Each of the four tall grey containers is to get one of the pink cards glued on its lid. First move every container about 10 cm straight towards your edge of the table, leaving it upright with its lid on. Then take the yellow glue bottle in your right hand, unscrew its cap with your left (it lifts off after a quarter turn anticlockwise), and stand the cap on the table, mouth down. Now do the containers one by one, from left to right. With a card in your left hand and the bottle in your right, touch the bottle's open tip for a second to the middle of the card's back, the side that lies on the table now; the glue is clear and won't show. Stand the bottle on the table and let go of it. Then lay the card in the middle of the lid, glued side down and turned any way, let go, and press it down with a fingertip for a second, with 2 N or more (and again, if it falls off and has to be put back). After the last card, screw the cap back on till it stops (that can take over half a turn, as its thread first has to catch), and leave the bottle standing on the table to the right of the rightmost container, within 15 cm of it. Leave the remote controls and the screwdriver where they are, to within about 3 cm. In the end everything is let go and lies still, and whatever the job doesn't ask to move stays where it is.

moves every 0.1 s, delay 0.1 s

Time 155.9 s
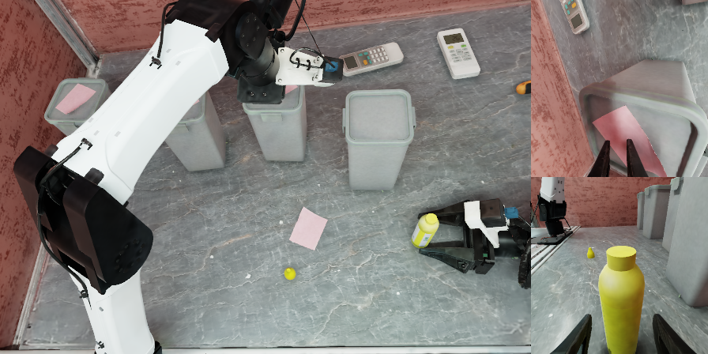C560 R538663308401504515515501599056 L482629363505590544484544412013

L498513494496500501500
L498513494495500501500
L498513494495500501500
L499513493495500502500
L499513493495500502500
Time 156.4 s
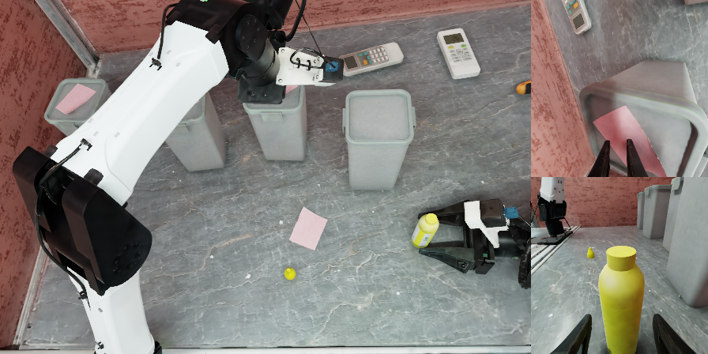C560 R538663308401504515515501599056 L482629363505589545484545412013

L499513493495500502500
L497513494495500502500
L497513494495500502500
L498513494494500502500
L498513493494500502500
L498513493495500502500
L498513493495500502500
L498513493494500502500
L499506495496500501500
L499498496498500499500
L500488496500501498500
L500477496503501496500
L499467494505501495500
L498457492507501494500
L500448487509500491500
L503440483511500487500
L524445468509497473500
L543455454505495462500
L551480444498489454500
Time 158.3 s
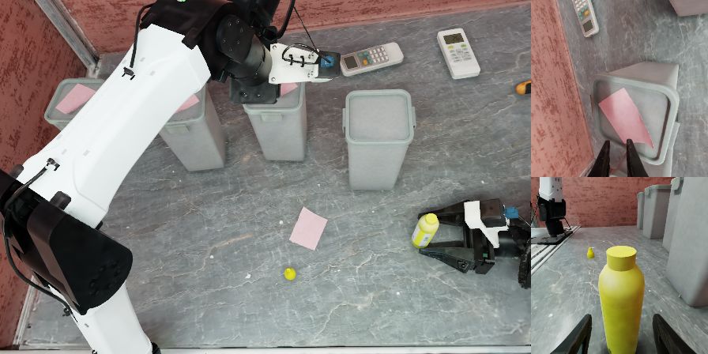C560 R538663308401504515515501599056 L484622353515587546492548412013

L551496444494483450500
L534514453492477453500
L523522462492473457500
L515525472493471462500
L513526476494471466500
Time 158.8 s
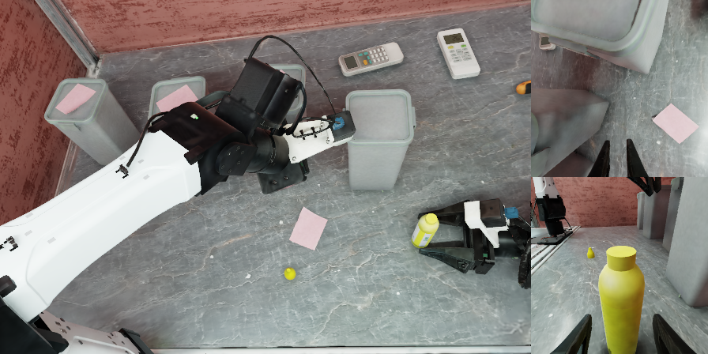C560 R538663308401504515515501599056 L491643327535586536531526408013

L513526476495473468500
L513526475495475468500
L514519482497479473500
L517512491498483477500
L522498506501489482500
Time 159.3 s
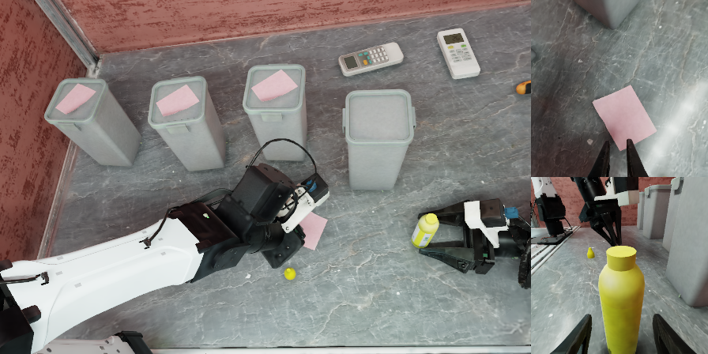C560 R538663308401504515515501599056 L488667311540586533558504419013

L522496512502493488500
L519491514503496491500
L517486512504498492500
L516480512506499492500
L516479512506500492500
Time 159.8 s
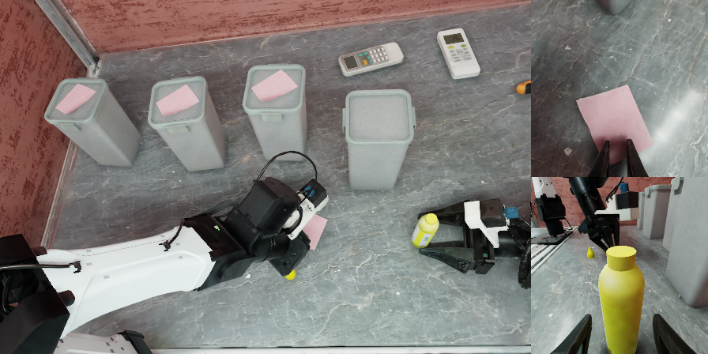C560 R538663308401504515515501599056 L490671311541585533564499423013

L515480511506500492500
L514480511505500493500
L513481510505500493500
L511483508504500494500
L509485506504500495500
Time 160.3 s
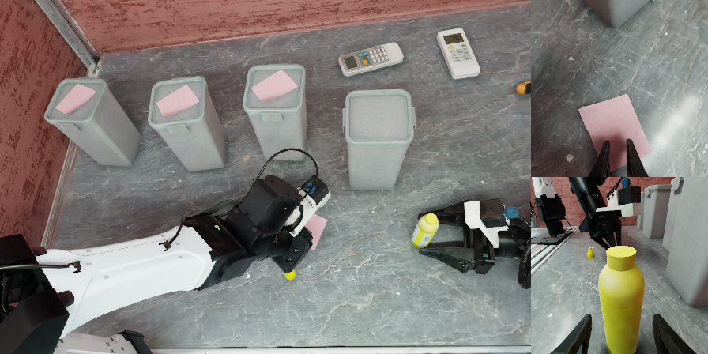C560 R538663308401504515515501599056 L492669313544583535564499423013

L506489504502500497500
L503494502
hold
L499502498
L498502498
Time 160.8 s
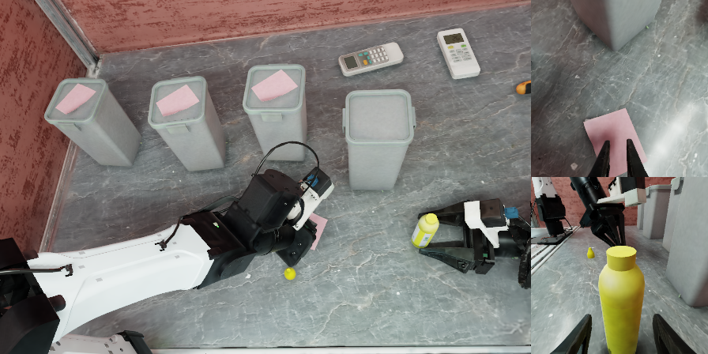C560 R538663308401504515515501599056 L494666315547580537564499423013

L498502498
L498502498
L498502498
L498502498
L498502499
L499502499
L499502499
L500505499499501501500
L500510498498501502500
L501515498497501504500
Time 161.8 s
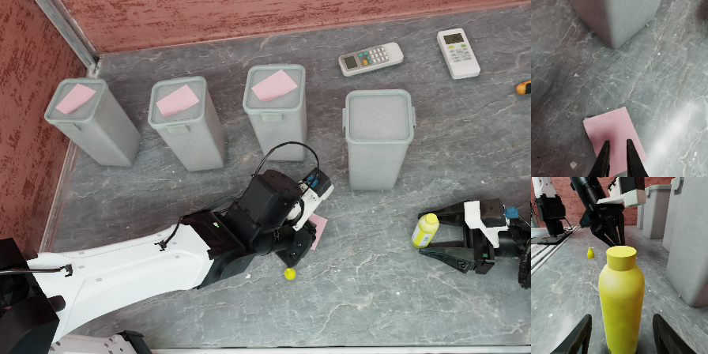C560 R538663308401504515515501599056 L494666314547581537564498423013

L501520497496501505500
L501521498496501505500
L501517500497501504500
L502513502498500503500
L503511503498500503500
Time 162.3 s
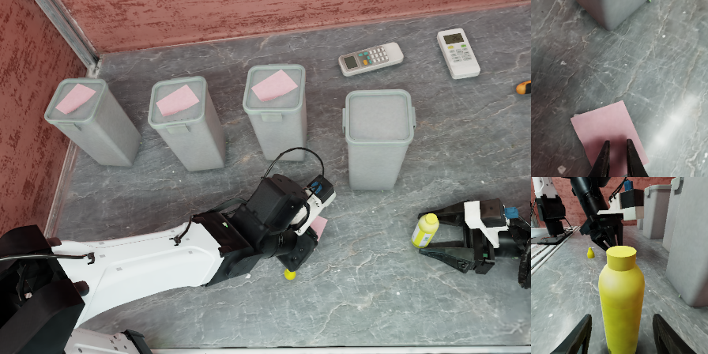C560 R538663308401504515515501599056 L493672313543584533563498423013

L503509502
L501509501
L501509495499502502500
L503508491499503502500
L505509485499505502500
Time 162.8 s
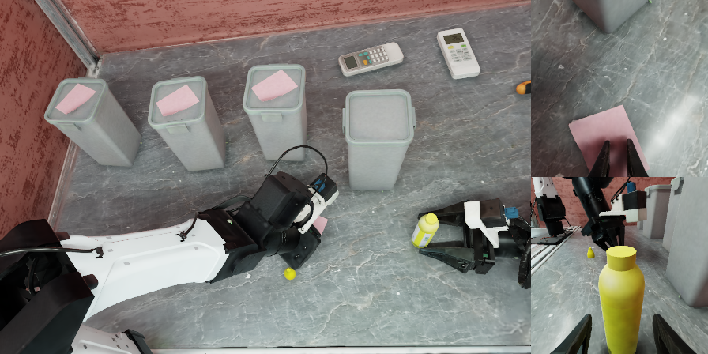C560 R538663308401504515515501599056 L495672313543584532562498422013

L506509481499506503500
L505510480498507503500
L503510480498506503500
L501510480498506503500
L501510477498507503500
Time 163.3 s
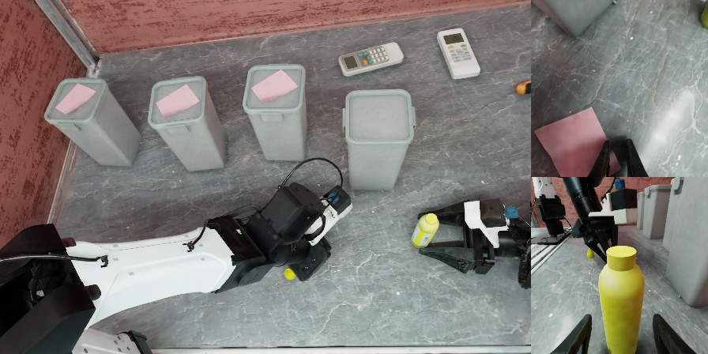C560 R538663308401504515515501599056 L499672307546584529556498417013

L500510477499507503500
L500508478499507503500
L501508478499506503500
L501508479499506503500
L500508479499506503500
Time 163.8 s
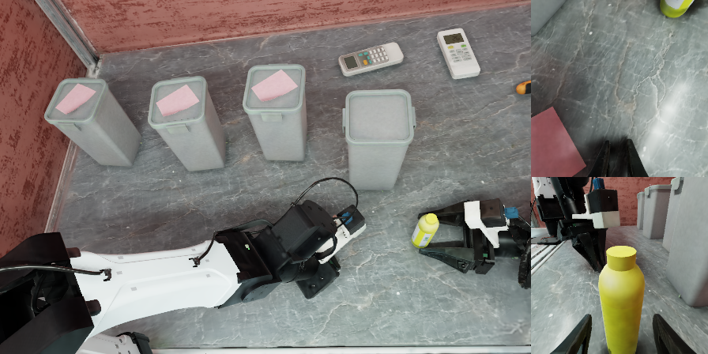C560 R538663308401504515515501599056 L503672299548585524547498412013

L499508480499506503500
L499508480499506503500
L499508480499506503500
L499509479499506503500
L499509479499506503500
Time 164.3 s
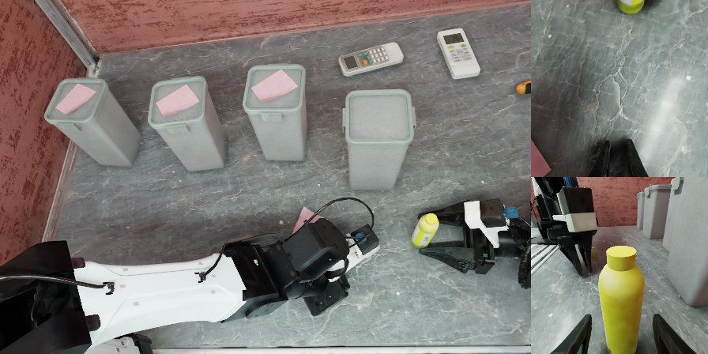C560 R538663308401504515515501599056 L506672292550585519540498408013

L499509479499506503500
L499509480499506503500
L498509482499506503500
L498509484499505503500
L496509489500503503500
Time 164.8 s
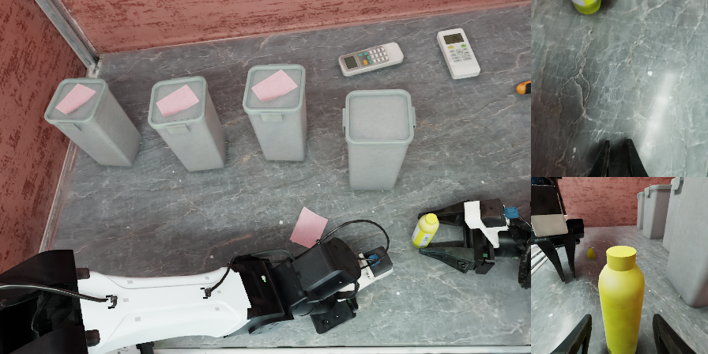C560 R538663308401504515515501599056 L509672285551585515532498405013

L494509493500502503500
L493509497
L492509499
L492502499500500501500
L492495499501500498500
L493483499502500495500
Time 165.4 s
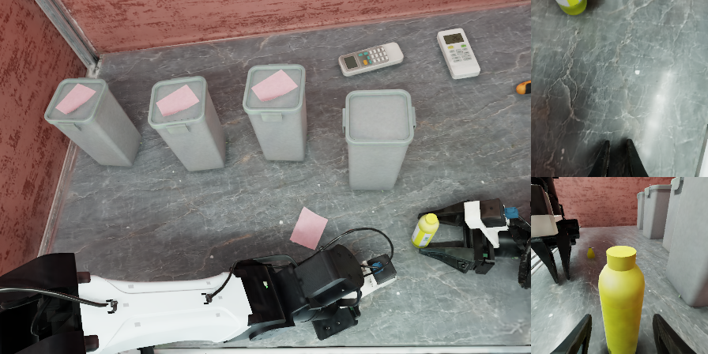C560 R538663308401504515515501599056 L509672283552584514530498405013

L496473499504500491500
L499473500504500491500
L498479499503500493500
L497491500502500497500
L495500500
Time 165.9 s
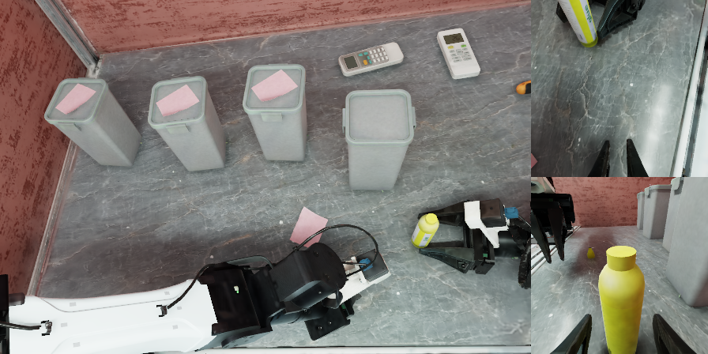C560 R538663308401504515515501599056 L509660283562576518530498405013

L495505500
L495506500
L496505500
L497505500
L497504500
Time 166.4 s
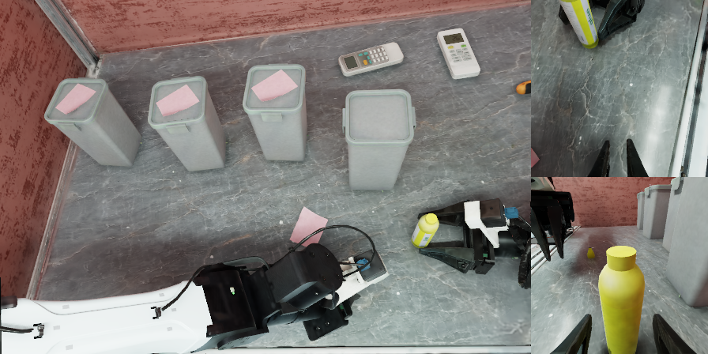C560 R538663308401504515515501599056 L508661283562577518530498405013

L499502501
hold
hold
hold
L495498519500494499500
L490497538500487499500
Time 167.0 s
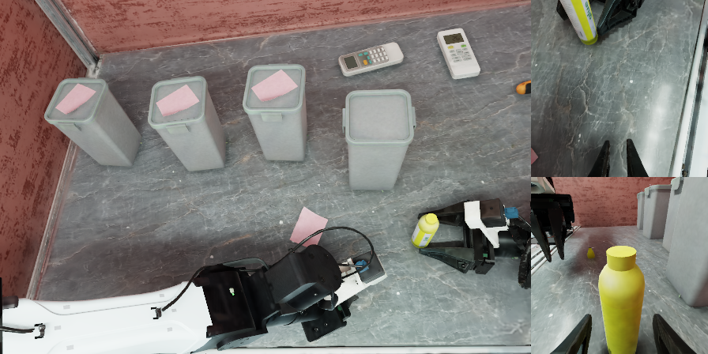C560 R538663308401504515515501599056 L507662283561577518530499405013

L481495557501480498500
L477493565501478498500
L474491566501477498500
L472489566502477497500
L483496548500484499500
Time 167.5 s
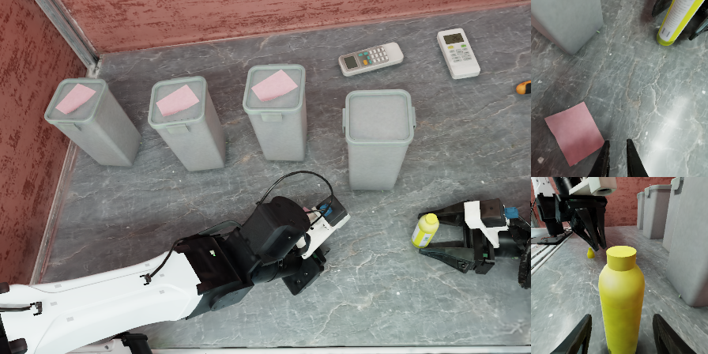C560 R538663308401504515515501599056 L496662307553577536557499418013

L492505531498491502500
L501512515497496503500
L504513509497498503500
L504505508
L505498509
